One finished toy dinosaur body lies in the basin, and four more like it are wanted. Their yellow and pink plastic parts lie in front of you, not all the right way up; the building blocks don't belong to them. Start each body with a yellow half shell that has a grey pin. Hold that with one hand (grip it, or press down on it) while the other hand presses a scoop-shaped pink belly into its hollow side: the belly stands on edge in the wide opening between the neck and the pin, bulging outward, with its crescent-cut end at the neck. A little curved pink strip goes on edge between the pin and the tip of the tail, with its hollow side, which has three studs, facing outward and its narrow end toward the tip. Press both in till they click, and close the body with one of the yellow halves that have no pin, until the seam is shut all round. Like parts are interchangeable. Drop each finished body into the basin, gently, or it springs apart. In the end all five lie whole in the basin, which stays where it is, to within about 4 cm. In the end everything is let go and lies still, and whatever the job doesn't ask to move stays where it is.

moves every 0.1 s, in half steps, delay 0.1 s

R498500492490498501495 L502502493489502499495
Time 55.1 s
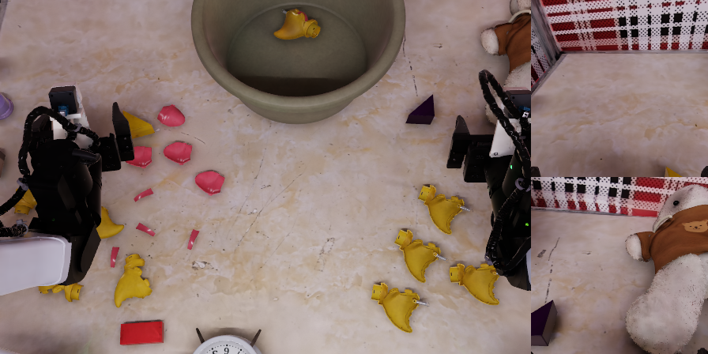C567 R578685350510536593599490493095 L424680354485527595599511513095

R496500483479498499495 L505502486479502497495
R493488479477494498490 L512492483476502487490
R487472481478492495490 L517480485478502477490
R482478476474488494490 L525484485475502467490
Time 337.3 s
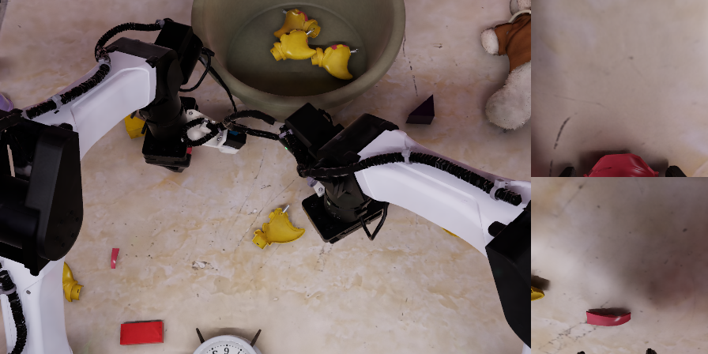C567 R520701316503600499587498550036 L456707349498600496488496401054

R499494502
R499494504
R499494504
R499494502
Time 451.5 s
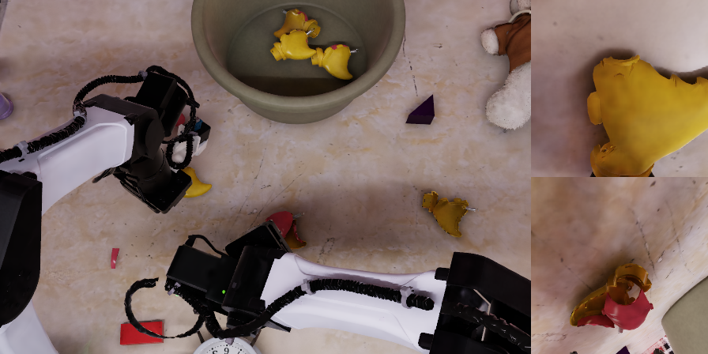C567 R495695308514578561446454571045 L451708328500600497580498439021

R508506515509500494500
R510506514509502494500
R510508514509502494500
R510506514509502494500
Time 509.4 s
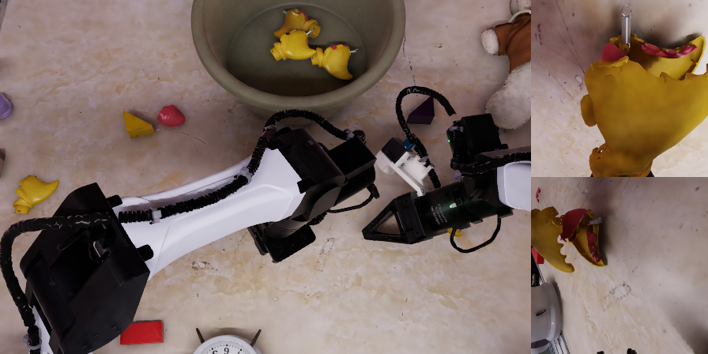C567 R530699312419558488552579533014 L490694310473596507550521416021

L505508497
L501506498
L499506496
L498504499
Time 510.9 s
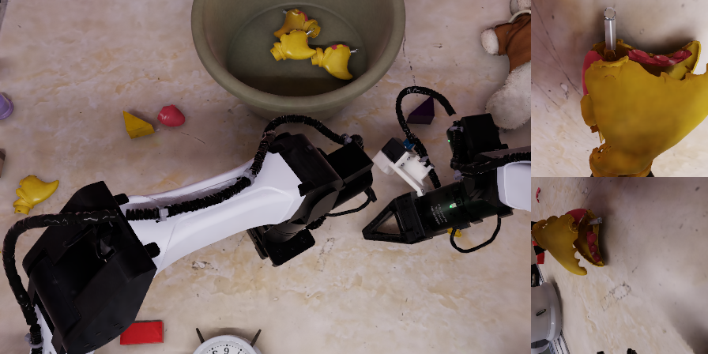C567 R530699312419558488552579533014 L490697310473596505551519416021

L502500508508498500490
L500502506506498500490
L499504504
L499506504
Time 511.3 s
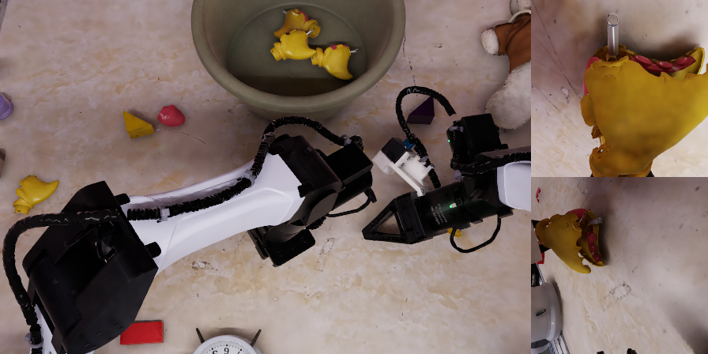C567 R530699312419558488552579533014 L490698310474596506551519416021

L499508504
L499510504
L499512504
L498510507
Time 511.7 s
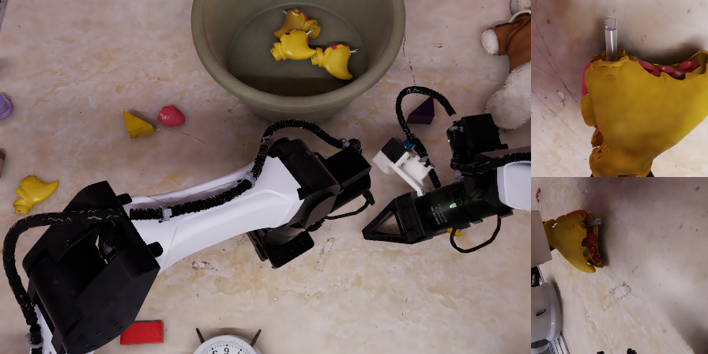C567 R530699312419558488552579533014 L489699310474596506551519416021

L498512507
L497512505
L499514504
L499516502502500500490
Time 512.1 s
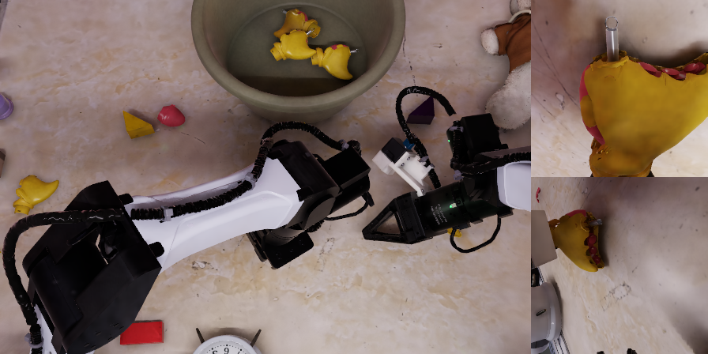C567 R530699312419558488552579533014 L489700310474596507551520416021

L499516502
L498520500500500500490
L498522499
L498522499
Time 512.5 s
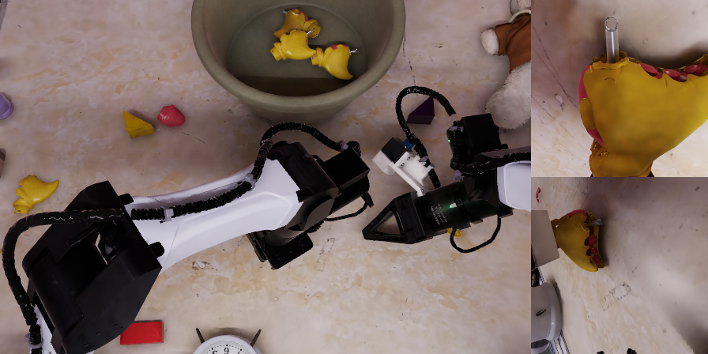C567 R530699312419558488552579533014 L489701310474596507551520416021

L498520499
L498520499
L498520499
L498520499
L498518499
L498518499
L498518499
L495530495495498503490
L491542490491498504490
L491544490491498504490
L489548488489498507490
L489548488489498507490
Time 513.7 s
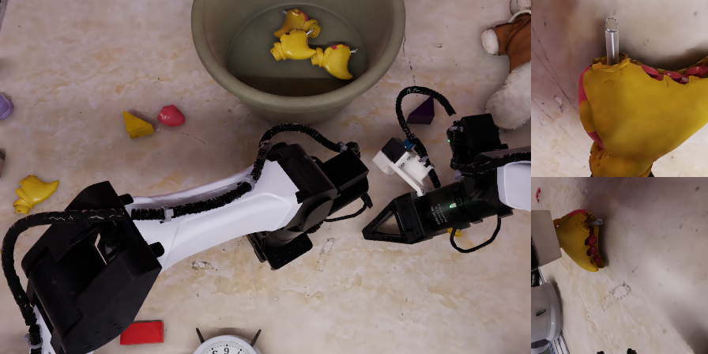C567 R530699312420558488552579533014 L489701310474596508551520416021

L489546488489498507490
L489546488489498507490
L489546488491498506490
L489546488491498506490
L489546488489498507490
L489546488489498507490
L489546488489498507490
L486552487489498507490
L482558484488496509490
L477562483486496512490
L473566482484496512490
L468572479483496515490
L464576478482496517490
L466574478482496517490
L468574479483496515490
L468572479483496515490
L468572479483496515490
L468572479483496515490
L468572479483496515490
L468572479483496515490
L468572479483496515490
L465576476482496517490
L461580475480494519490
L456584474478494520490
L454586472479494522490
L450590471477494522490
L447594468475494525490
L442594467475494525490
L440596466475494525490
L440596466475494525490
L440596466475494525490
L442596465475494525490
L442594465475494525490
L442594465475494525490
L442594465475494525490
L442594465475494525490
L442594465475494525490
L457570476482496519490
L471544485489498513490
L483526492494498508490
L493512498497500505490
L498502500500500502490
L505490503502502500490
L507486502
L506480500
L510476499
L512470499
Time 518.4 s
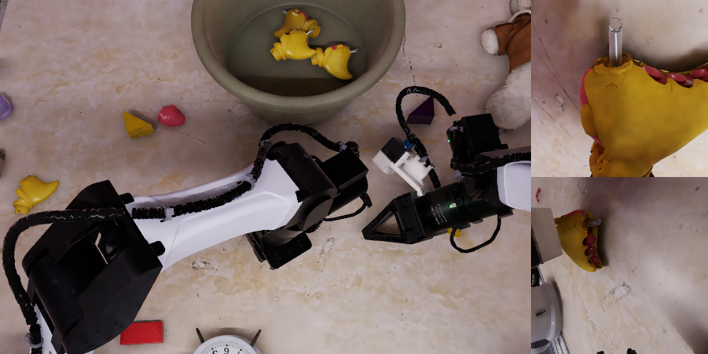C567 R530699312420558488552579533014 L489701310474596507551521416021

L514460499
L516454498
L508448492
L504446484
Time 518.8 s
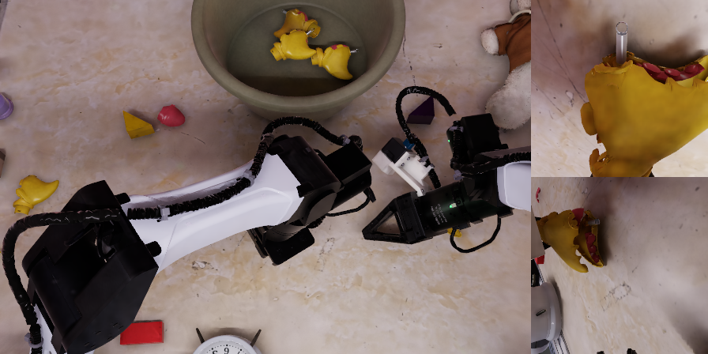C567 R530699312420558488552579533014 L490698311474596508551521416021

L494442475
L486432470
L484428471505498497490
L480434470505498497490
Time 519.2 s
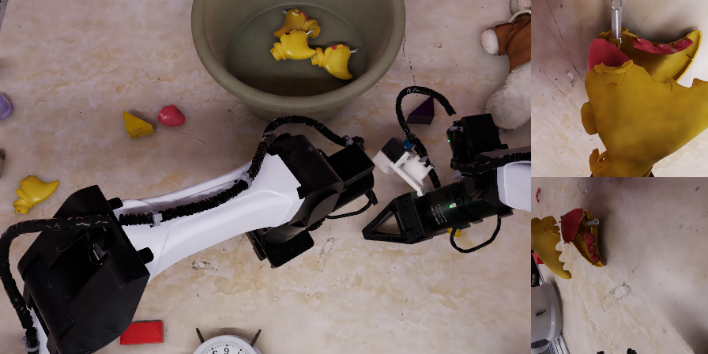C567 R530699312420558488552579533014 L489693309473596507550521416021

L483456475
L487472481
L493480487
L495480489
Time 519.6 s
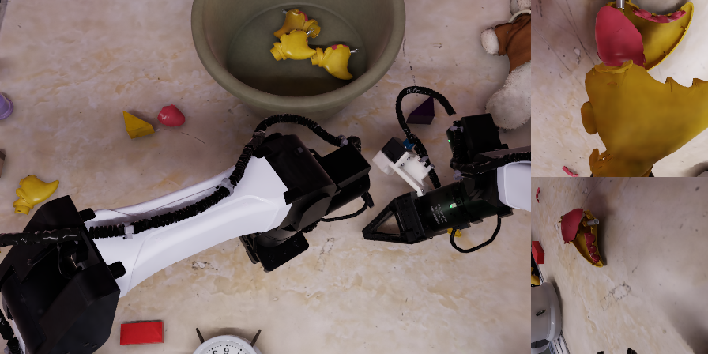C567 R530699312420558488552579533014 L487689306473596508551521417021

L496480491
L498480490
L498480492
L499484496
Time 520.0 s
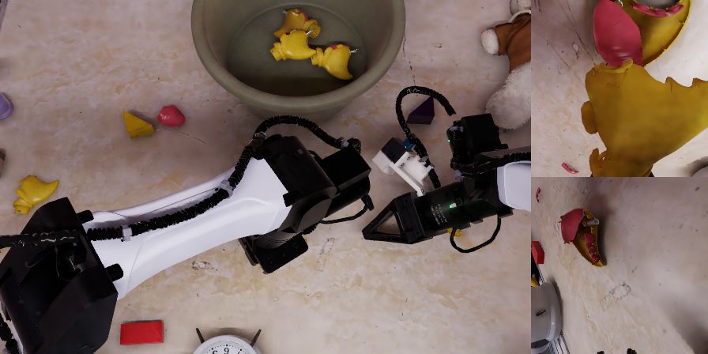C567 R530699312420558488552579533014 L487688306473596508551521417021

L498492499
hold
hold
hold
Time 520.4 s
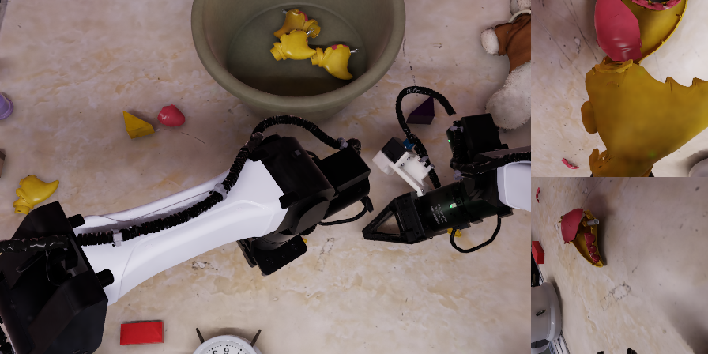C567 R530699312420558488552579533014 L486686305473596508551522417021

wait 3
L511480503496498491505
L523458500491498480500
L492458525490486469500
L456466546489476464500
L415494565487468466500
